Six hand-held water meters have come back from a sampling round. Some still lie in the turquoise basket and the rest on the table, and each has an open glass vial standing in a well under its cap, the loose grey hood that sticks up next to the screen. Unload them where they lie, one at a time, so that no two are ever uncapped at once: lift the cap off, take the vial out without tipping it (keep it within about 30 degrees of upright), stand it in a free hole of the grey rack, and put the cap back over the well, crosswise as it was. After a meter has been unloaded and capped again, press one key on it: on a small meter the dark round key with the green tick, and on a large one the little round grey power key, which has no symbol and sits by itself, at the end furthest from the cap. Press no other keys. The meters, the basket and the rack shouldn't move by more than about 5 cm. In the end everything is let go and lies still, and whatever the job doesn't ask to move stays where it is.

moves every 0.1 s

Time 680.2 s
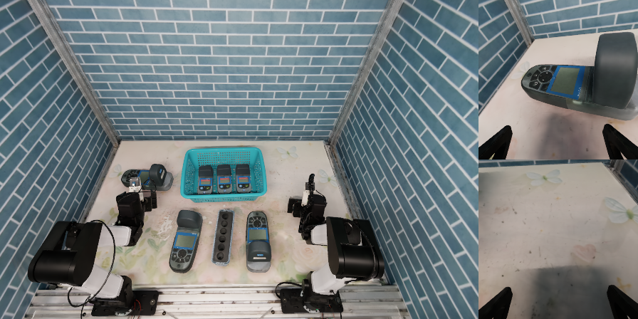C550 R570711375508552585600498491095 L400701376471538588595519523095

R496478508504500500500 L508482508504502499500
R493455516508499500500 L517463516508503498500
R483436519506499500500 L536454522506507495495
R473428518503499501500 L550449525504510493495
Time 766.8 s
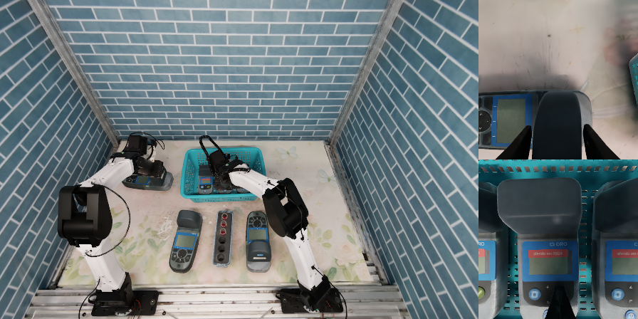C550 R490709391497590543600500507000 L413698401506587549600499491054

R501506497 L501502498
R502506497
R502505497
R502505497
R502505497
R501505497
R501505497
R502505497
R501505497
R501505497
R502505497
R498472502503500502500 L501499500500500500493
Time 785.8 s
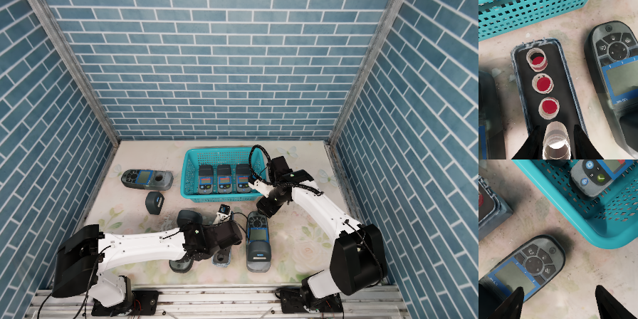C550 R527690354474594522564499577071 L488699329520584550595496468035

L500497498499501501500
L503485498501501497500
L504471495502501495500
L505459492502501494500
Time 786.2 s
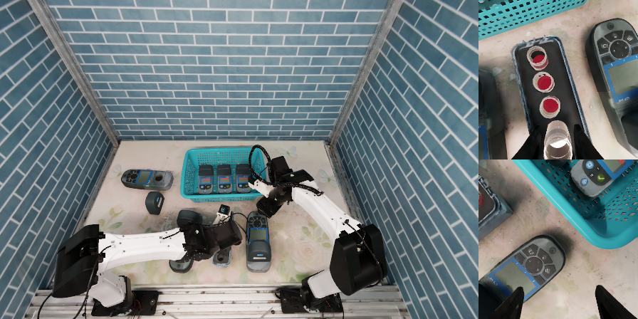C550 R527690354474594522564499577071 L488698329520584550595496468035

L501447486502500494500
L497441480501500495500
L479460486500498500500
L462480497499496505500
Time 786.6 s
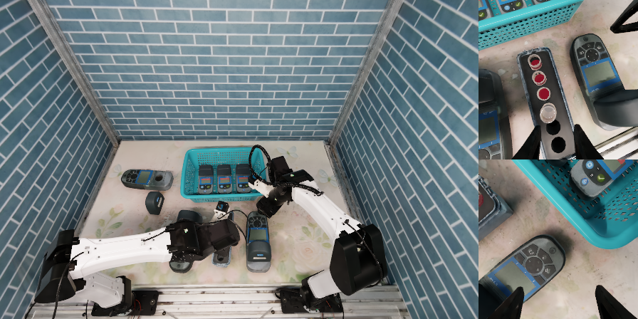C550 R527690354474594522564499577071 L488684324526583550594491466035

L445493515499494506510
L434498527499493506510
L427496535499494504514
L429493536500497503509
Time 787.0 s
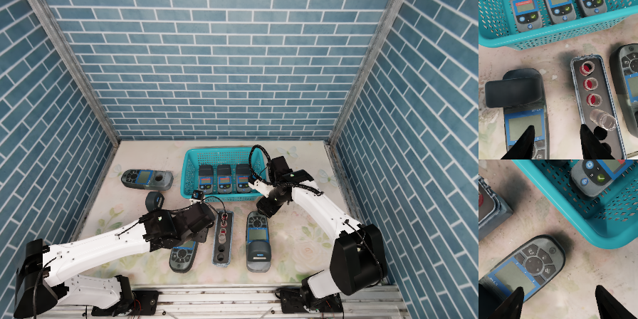C550 R527690354474594522564499577071 L466683335516584552598495479050

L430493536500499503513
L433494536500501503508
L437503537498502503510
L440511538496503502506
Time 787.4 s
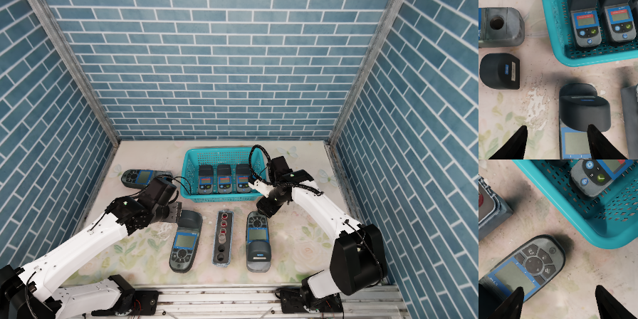C550 R527690354474594522564499577071 L440683348506585551600498490064

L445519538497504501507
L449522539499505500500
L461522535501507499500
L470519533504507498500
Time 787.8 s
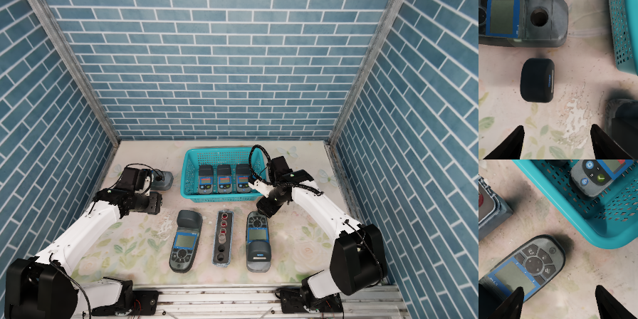C550 R527690354474594522564499577071 L418693358501589546600500496069

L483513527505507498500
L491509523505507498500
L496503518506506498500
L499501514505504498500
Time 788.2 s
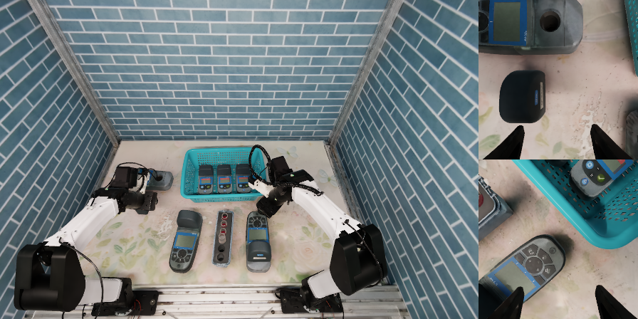C550 R527690354474594522564499577071 L413697363503588547600500493069

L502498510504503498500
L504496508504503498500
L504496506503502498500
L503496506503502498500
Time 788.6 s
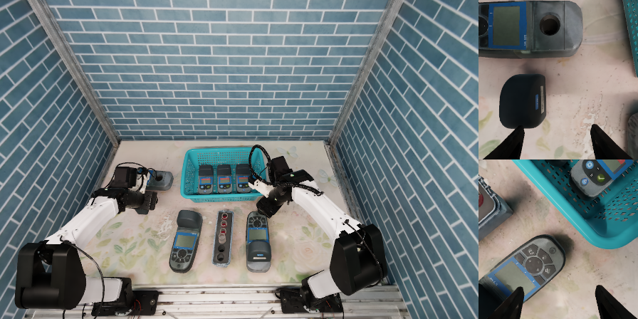C550 R527690354474594522564499577071 L413698364504588548600500492069

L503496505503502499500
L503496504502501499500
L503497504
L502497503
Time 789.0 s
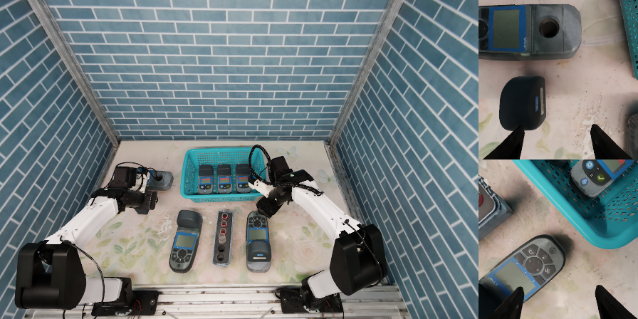C550 R527690354474594522564499577071 L413697365505587549600499491069

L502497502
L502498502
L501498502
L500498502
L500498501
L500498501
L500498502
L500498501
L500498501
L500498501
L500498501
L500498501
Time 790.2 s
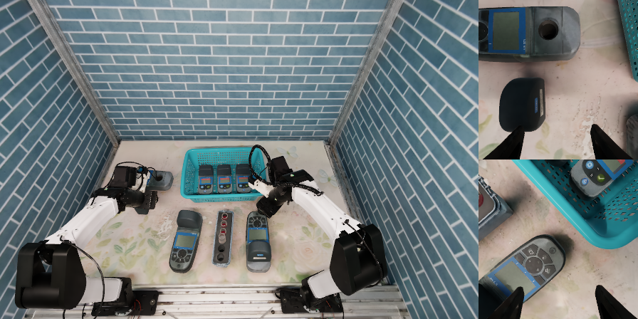C550 R527690354474594522564499577071 L413697366506587549600499491069

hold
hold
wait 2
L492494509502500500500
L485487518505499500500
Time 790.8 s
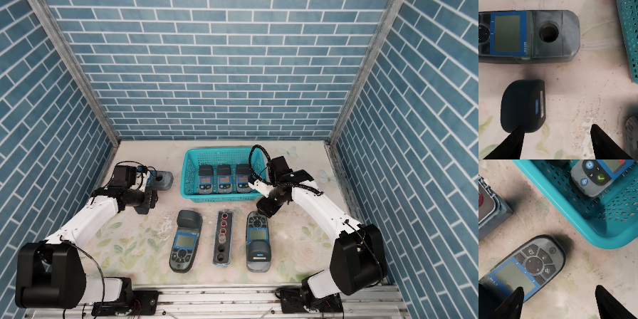C550 R527690354474594522564499577071 L413696367506586550600499491069

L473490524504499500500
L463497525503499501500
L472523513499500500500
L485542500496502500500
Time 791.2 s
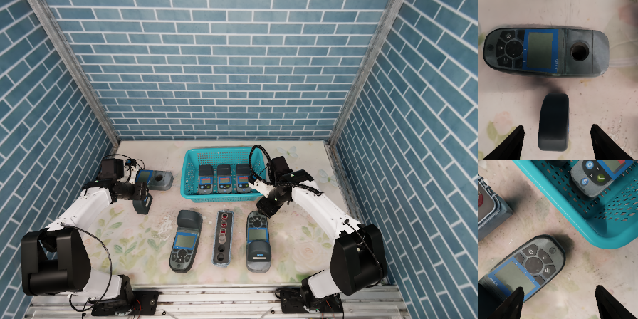C550 R527690354474594522564499577071 L402696374502585552600499497069

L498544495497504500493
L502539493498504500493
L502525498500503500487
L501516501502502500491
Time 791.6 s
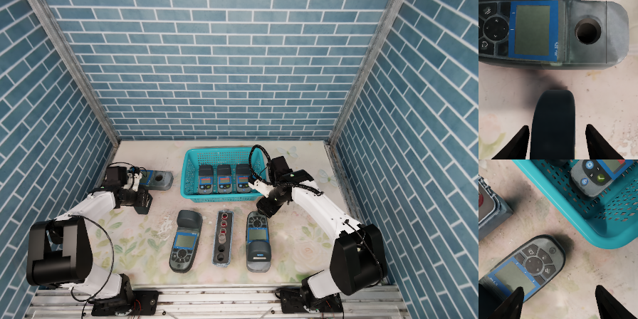C550 R527690354474594522564499577071 L402706373503587549600499495057

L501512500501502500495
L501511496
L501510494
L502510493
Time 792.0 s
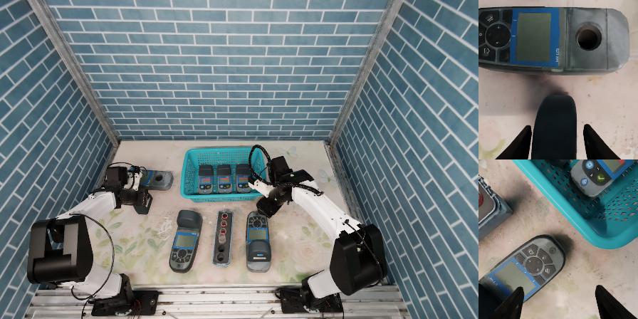C550 R527690354474594522564499577071 L402706374503586551600499495055

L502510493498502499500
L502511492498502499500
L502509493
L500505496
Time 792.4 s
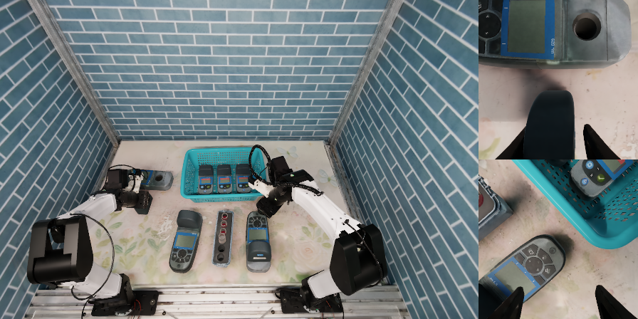C550 R527690354474594522564499577071 L403709372505587550600498493055

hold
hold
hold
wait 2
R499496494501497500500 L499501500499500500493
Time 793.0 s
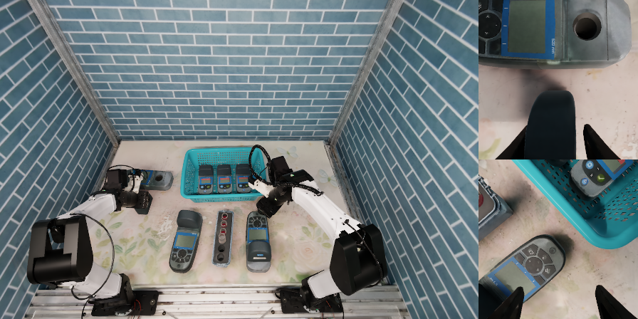C550 R527690354474594522564499577071 L402709372505586550600498493053

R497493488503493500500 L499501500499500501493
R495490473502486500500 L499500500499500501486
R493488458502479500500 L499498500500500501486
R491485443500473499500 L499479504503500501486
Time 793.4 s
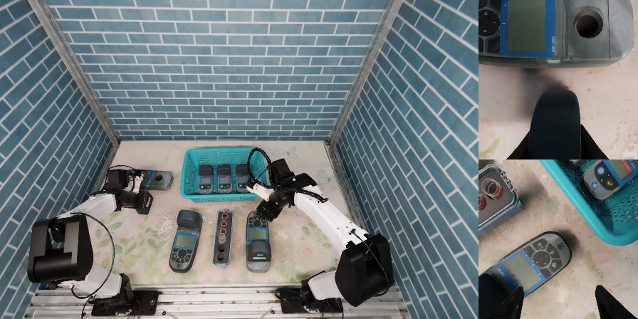C550 R526687349472593523555496583071 L402709372505587549600498493041

R490484433498468499500 L498461508507499502486
R490487430497466499500 L500448509507500502493
R492493428496466499500 L501439511507500502493
R495504437495470498500 L508454524503500501493
